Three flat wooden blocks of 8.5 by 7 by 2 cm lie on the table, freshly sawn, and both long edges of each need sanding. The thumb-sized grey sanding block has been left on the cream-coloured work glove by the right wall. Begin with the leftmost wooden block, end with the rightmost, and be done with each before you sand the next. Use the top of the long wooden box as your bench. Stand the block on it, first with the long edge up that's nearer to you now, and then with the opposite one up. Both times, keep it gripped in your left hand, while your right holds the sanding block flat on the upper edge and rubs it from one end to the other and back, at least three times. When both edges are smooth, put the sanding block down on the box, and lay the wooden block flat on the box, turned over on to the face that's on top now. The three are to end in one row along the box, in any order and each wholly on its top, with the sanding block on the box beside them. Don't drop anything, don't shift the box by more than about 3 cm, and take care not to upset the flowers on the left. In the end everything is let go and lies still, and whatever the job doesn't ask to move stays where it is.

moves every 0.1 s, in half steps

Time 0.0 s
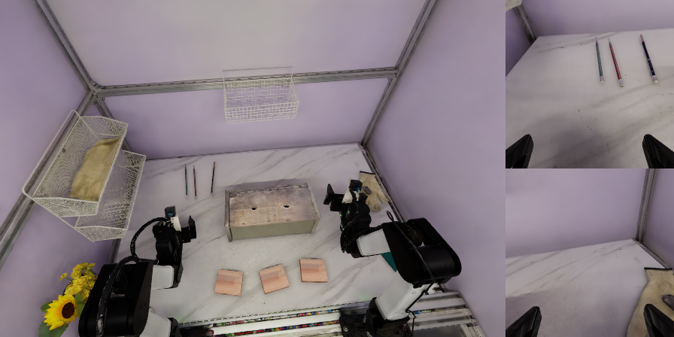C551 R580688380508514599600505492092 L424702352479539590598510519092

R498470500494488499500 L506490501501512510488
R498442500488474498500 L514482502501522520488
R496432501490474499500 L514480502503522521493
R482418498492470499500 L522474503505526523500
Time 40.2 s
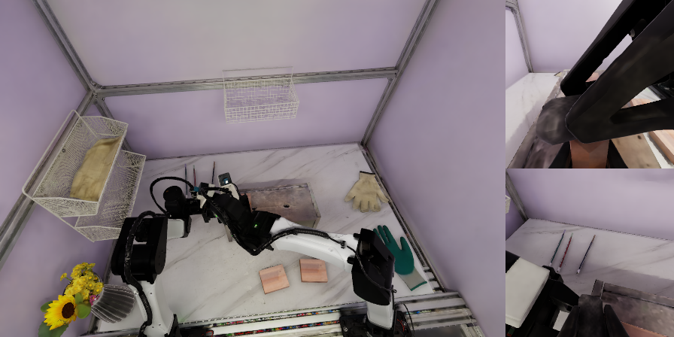C551 R474663356468543584593498537022 L480676353600501509509499400020

R553512499
R573512497
R593512500497504494490
R600512505495504491490
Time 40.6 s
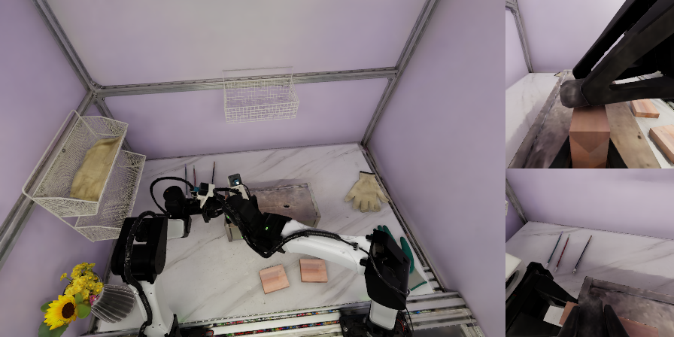C551 R481663356467542585593501536022 L480676353600501509509499400020

R594512506497504490490
R586510505497502490490
R564508500497500492490
R553506499497502492490
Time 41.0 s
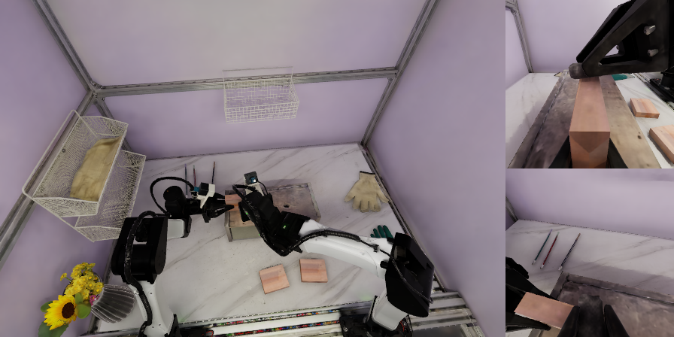C551 R492663357468542585594500535022 L480676353600501509509499400020

R527506495497502492490
R509508491497500494490
R487508490497500494490
R469510488497500494490
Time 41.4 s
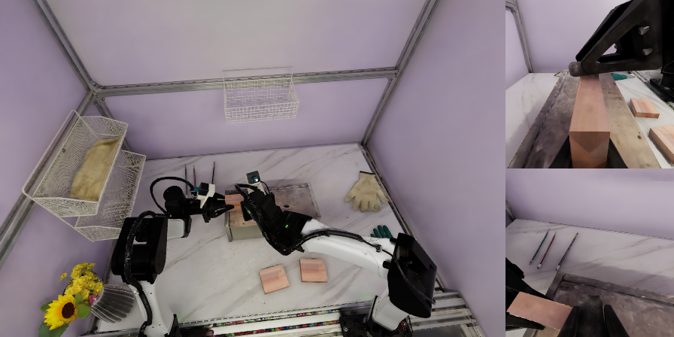C551 R492663358469543585594499535022 L480676353600501509509499400020

R447510489499502494490
R431510487
R429510487
R433510487
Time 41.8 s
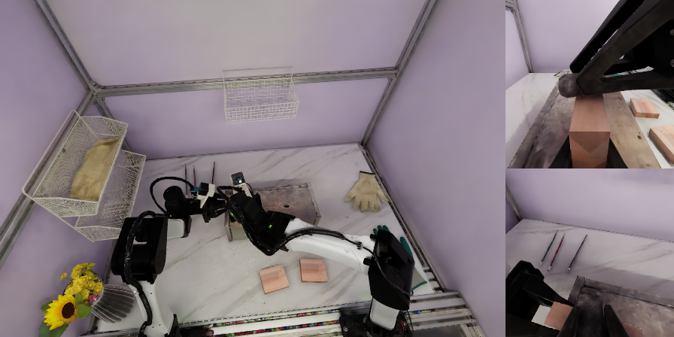C551 R481663357468542585593498537022 L480676354600501509509499400020

R445510489496504498490
R457508491496504498490
R479508493497506496490
R493508495497506496490
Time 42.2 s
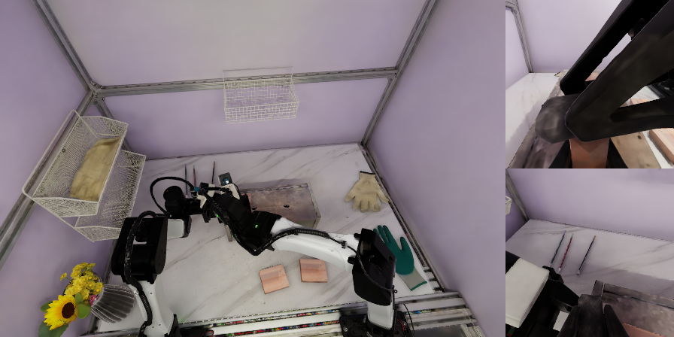C551 R474663356468543584593498537022 L480676354600501509509499400020

R515510496497506496490
R527510495498506498490
R547510498
R565512496
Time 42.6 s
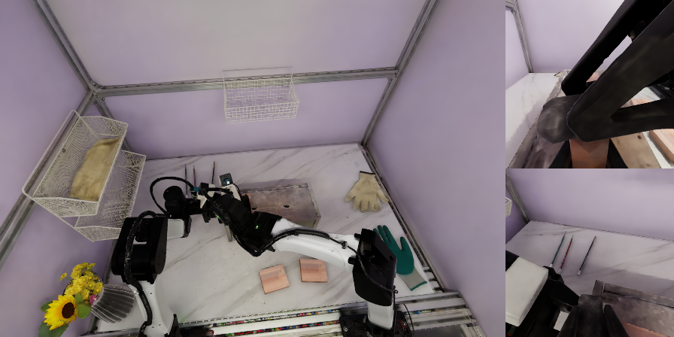C551 R475663356467542584593500537022 L480676353600501509509499400020

R579512498497504494490
R580512502495504491490
R568512503497504492490
R558510501497502492490
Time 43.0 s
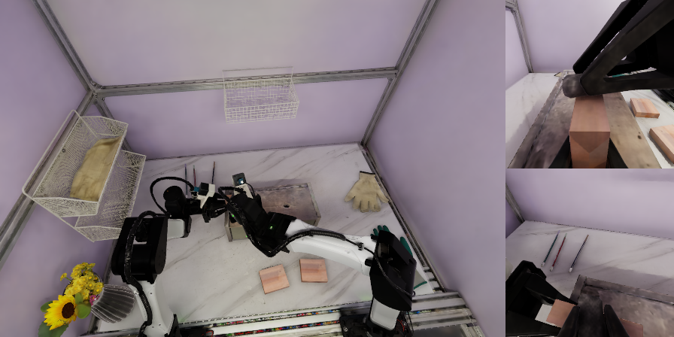C551 R483663356467542585593501536022 L480676353600501509509500400020

R552510501497502492490
R548508500497502490490
R544508500497504492490
R540508499497504492490
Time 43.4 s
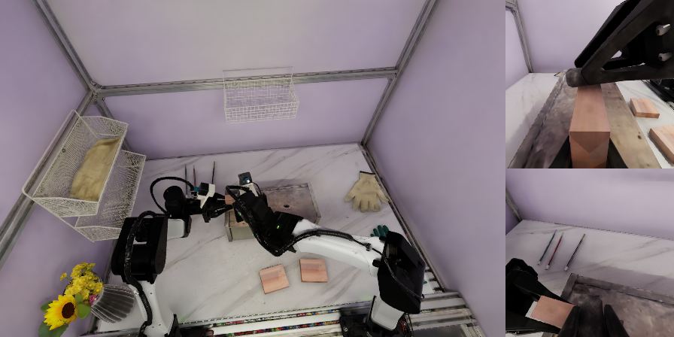C551 R487663357467542584593500536022 L480676353600501509509500400020

R541504497497504492490
R541502497497504492490
R539500497497504492490
R533500496499502492490
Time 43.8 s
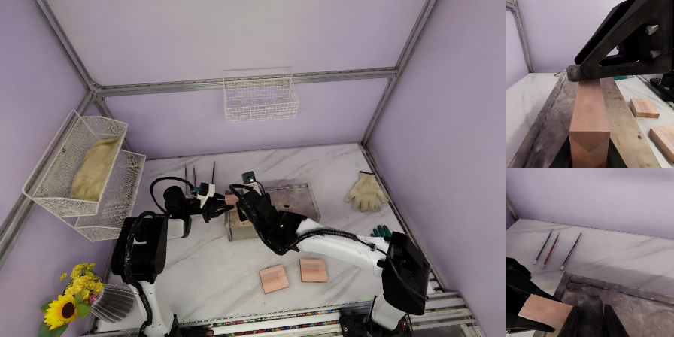C551 R490663357468543584593500536022 L480676353600501509509500400020

R525500493499502494490
R521500493
R519500492
R519500492
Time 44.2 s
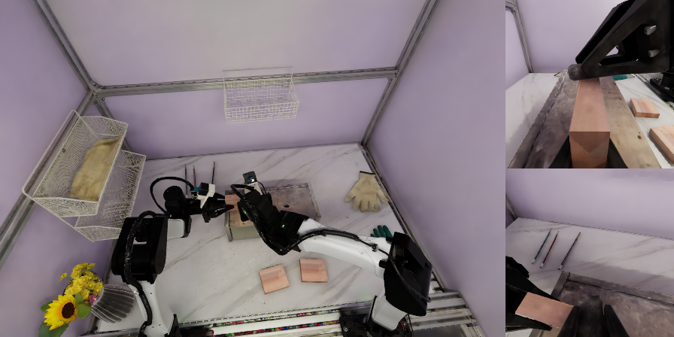C551 R491663357468544584593499536022 L480676353600501509509500400020

R517500494
R512500498
R508500499
R504498501
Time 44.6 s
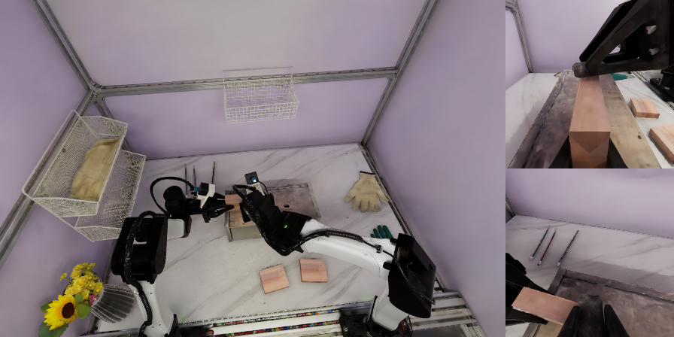C551 R493663356469545584593498536022 L480676353600501509509500400020

hold
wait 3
R492510501
R482520500
R464520497
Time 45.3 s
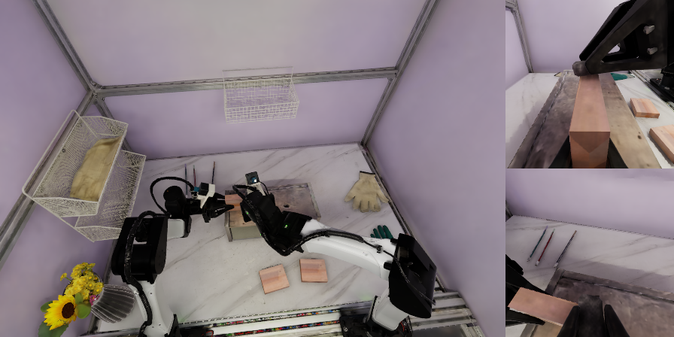C551 R493663357471544585594497534022 L480676353600501509509500400020

R446522497
R426520497
R410520495
R406520490496496503490
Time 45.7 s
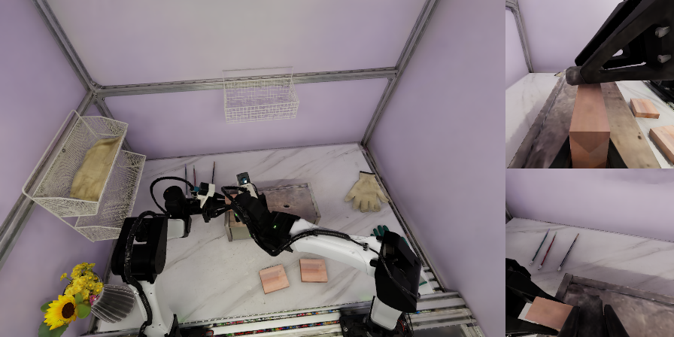C551 R486663357472543586594495533022 L480676354600501509509499400020

R409520488496496503490
R423520490496498501490
R433518491
R454518494
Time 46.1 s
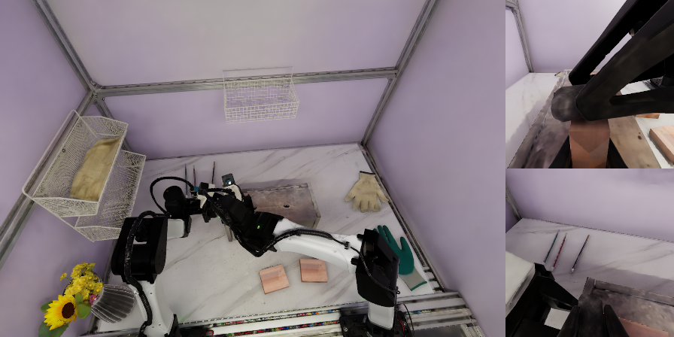C551 R476663356471543586594495534022 L480676354600501509509499400020

R468518496
R492520497
R508522499
R530522502
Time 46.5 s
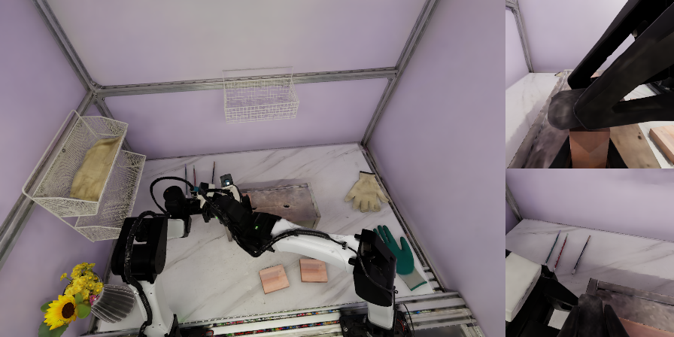C551 R476663355471542586594496534022 L480676354600501509509499400020

R550522500
R568524503494498499490
R576522508494496497490
R570520507495496495490
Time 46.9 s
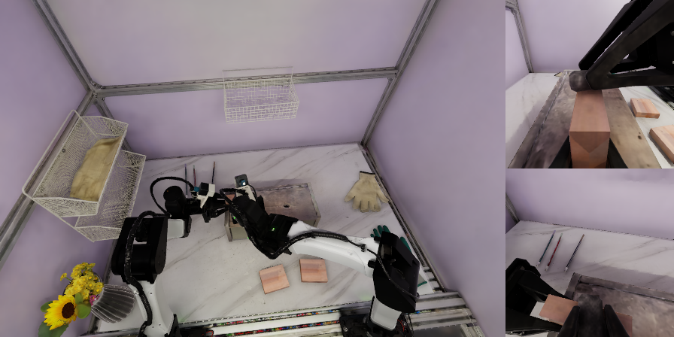C551 R487663356470542586594499534022 L480676354600501509509500400021

R563520508495496493490
R544518506495496495490
R528516502495496495490
R504516499497496496490
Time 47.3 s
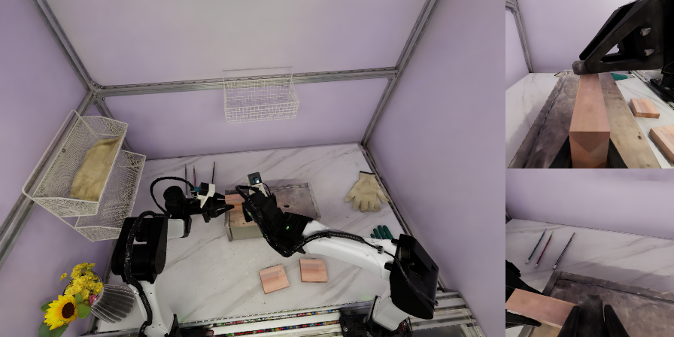C551 R495663357471543586594498533022 L480676354600501509509500400020

R488518497496496498490
R466518496496496498490
R448520493496496498490
R426520495
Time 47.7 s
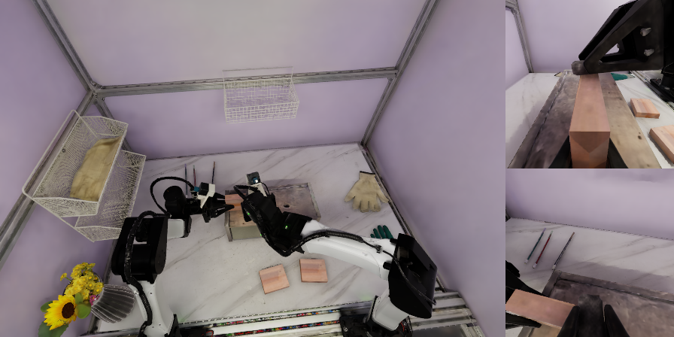C551 R493663357472543586594497533022 L480676354600501509509499400021

R406520492
R401520489496496501490
R405520488
R419520490
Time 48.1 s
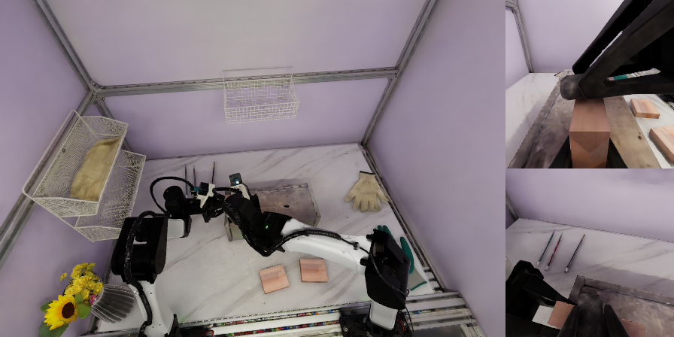C551 R480663356471543586594495534022 L480676354600501509509499400020

R431518491
R452518494
R466518496
R488520498
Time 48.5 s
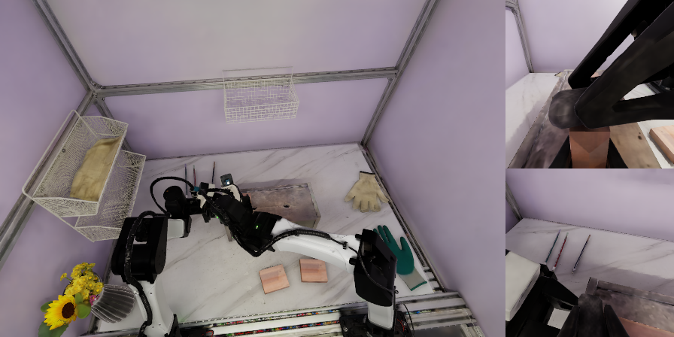C551 R476663356471543585594495534022 L480676354600501509509499400020

R502522498
R522522501
R540522499
R558522501494498497490
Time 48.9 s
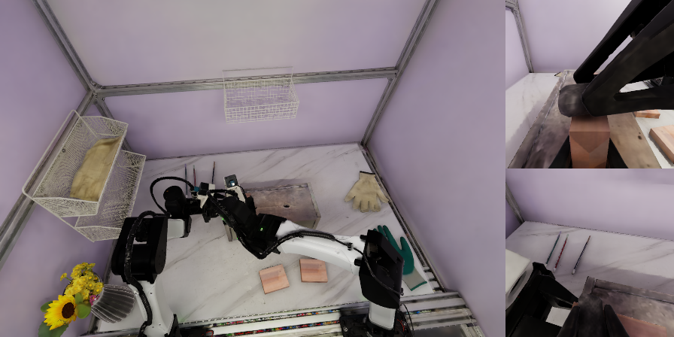C551 R479663355469541586594499534022 L480676354600501509509499400020

R560522504495498495490
R548522506495498495490
R538520505495498495490
R530518504495496495490
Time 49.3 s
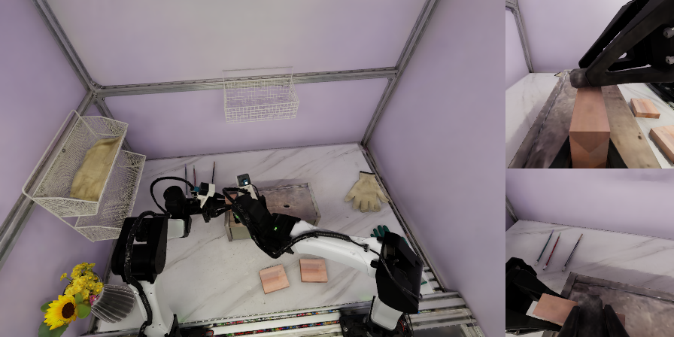C551 R487663356470542585594499534022 L480676354600501509509499400020

R528516504497498496490
R524514503497498496490
R516514502497498496490
R516506502497498496490
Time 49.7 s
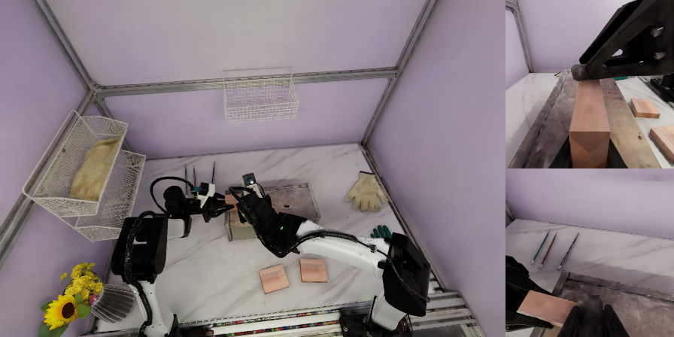C551 R491663356470542585594498534022 L480676354600501509509499400020

R518498500497498496490
R514498500
R506500499
R497500496
